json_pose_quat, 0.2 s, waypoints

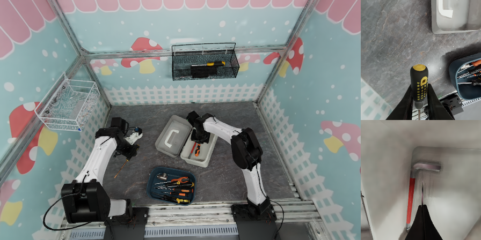R 376 -81 48, 12 -4 -99, -30 -96 1, 2. L 267 290 145, 17 -11 -98, -52 -85 0, 26. Camera -109 42 890, 62 -1 -79, -3 -100 -1
{"right": {"position": [0.376, -0.081, 0.048], "rotation": [0.012, 0.987, -0.149, 0.062], "gripper": 0.002}, "left": {"position": [0.267, 0.290, 0.145], "rotation": [0.030, 0.958, -0.268, 0.099], "gripper": 0.026}}

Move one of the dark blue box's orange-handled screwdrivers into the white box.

{"right": {"position": [0.381, -0.086, 0.043], "rotation": [0.020, 0.985, -0.157, 0.073], "gripper": 0.015}, "left": {"rotation": [0.030, 0.958, -0.267, 0.099], "gripper": 0.000}}
